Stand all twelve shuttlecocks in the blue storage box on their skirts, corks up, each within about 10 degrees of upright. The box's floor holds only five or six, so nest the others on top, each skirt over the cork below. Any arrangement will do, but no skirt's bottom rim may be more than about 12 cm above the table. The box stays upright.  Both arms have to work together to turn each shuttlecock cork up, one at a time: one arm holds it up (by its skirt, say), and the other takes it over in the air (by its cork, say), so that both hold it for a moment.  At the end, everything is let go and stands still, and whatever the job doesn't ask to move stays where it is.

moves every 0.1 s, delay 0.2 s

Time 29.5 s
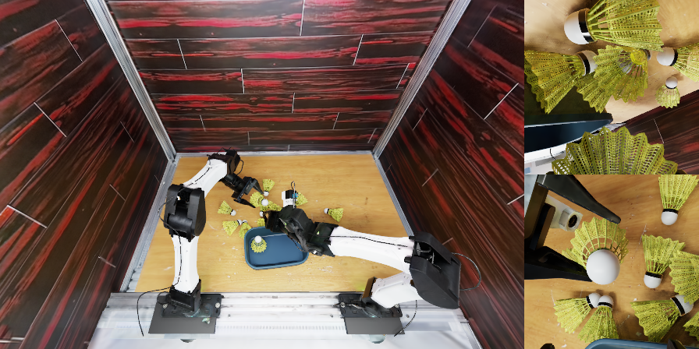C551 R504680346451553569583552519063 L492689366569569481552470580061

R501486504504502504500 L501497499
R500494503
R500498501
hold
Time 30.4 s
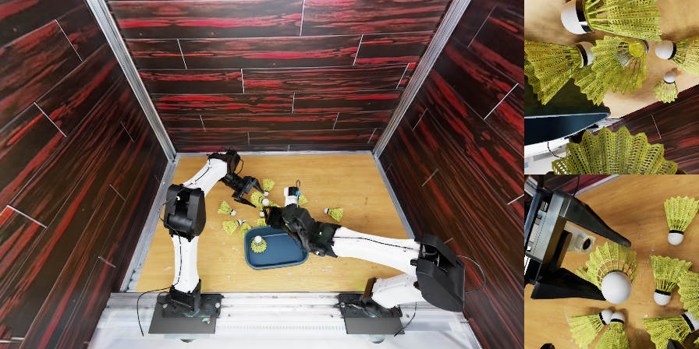C551 R503674347450546573581555520063 L492689366570568480552470580061

R474511536500492504500
R477516530499495501495
R482516521498497500495
R488508510499498500490
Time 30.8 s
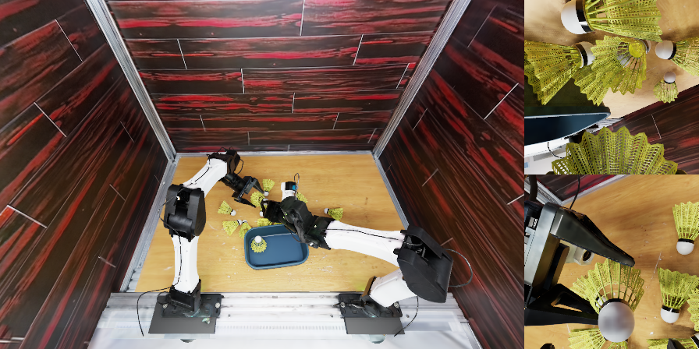C551 R500679357448546572579557521062 L492689366570568480552470580061

R490502505500497500490
R492499503500497501490
R492499503500498501490
R493501502500497500490
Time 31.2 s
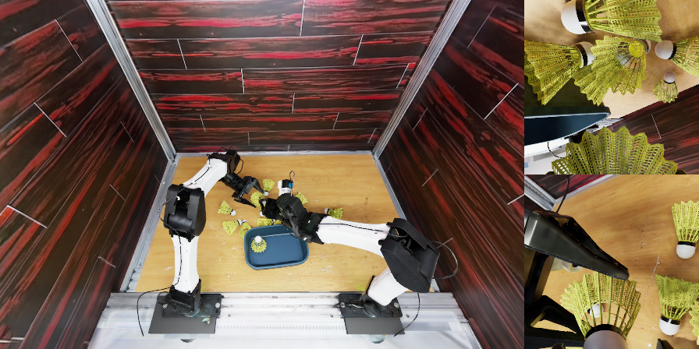C551 R499681359448547571580557520048 L492689366570568480552470580061

R493501502500498500490
R494501502500498500490
R496501501500498500490
R498501500500499500490
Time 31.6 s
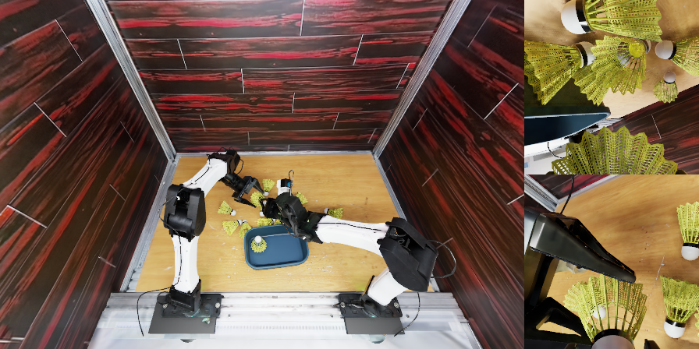C551 R497681360447547571579558521033 L492689366570568480552470580061

R499500499500499500490
R499499500500500500490
R499500499500500500490
R500500500500500500490
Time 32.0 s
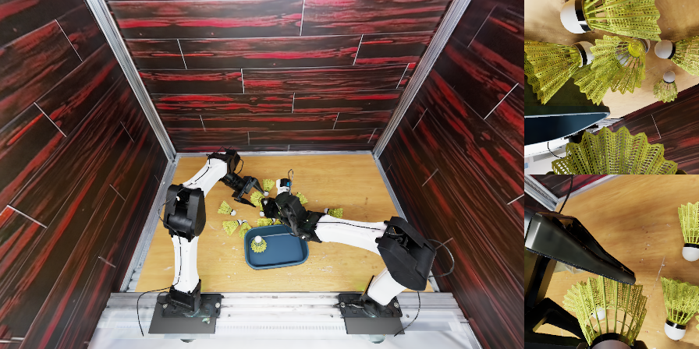C551 R497681360447547571579557521023 L492688366570568480552470580061

R500500500500500500495
R500500500500500500495
R500500500500500500495
R500500500500500500505
